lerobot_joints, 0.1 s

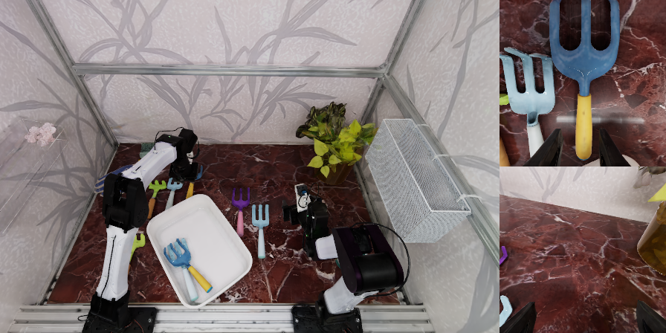R joints 7 91 19 51 -2 -8, 377 -252 82, 92 16 -36, 21 -97 11, 94. L joints -17 135 122 -69 -3 -16, 475 171 67, 15 1 -99, -2 -100 -1, 35. Camera -135 -66 884, 64 -1 -77, 0 -100 1
{"right_j1.pos": 7.4, "right_j2.pos": 90.9, "right_j3.pos": 18.5, "right_j4.pos": 51.4, "right_j5.pos": -2.2, "right_j6.pos": -7.7, "right_grip.pos": 100, "left_j1.pos": -17.0, "left_j2.pos": 135.2, "left_j3.pos": 122.3, "left_j4.pos": -68.8, "left_j5.pos": -3.4, "left_j6.pos": -15.6, "left_grip.pos": 38}

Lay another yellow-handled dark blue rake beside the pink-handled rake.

{"right_j1.pos": 7.4, "right_j2.pos": 90.9, "right_j3.pos": 18.5, "right_j4.pos": 51.4, "right_j5.pos": -2.2, "right_j6.pos": -7.7, "right_grip.pos": 100, "left_j1.pos": -23.1, "left_j2.pos": 119.3, "left_j3.pos": 105.4, "left_j4.pos": -69.1, "left_j5.pos": -4.7, "left_j6.pos": -31.3, "left_grip.pos": 39}
